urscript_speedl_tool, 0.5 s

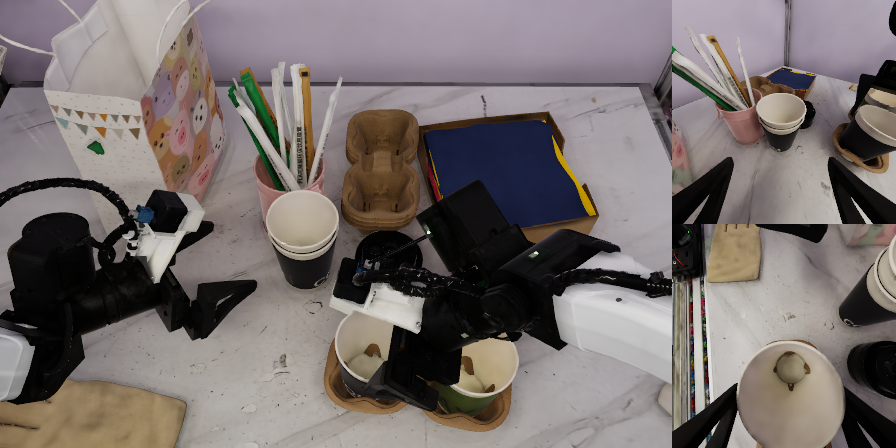R 45 613 302, -59 80 10, 20 3 98, 93. L -132 589 405, 79 27 55, 57 -2 -82, 92. Camera 722, -1 79 61, 100 1 0

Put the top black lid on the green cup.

speedl(in_tool([0.003, 0.001, -0.005, -0.02, 0.01, 0.01]), a=5) # right
rq_move(0) # right
speedl(in_tool([0.000, 0.000, 0.000, 0.00, 0.00, 0.00]), a=5) # left
rq_move(0) # left
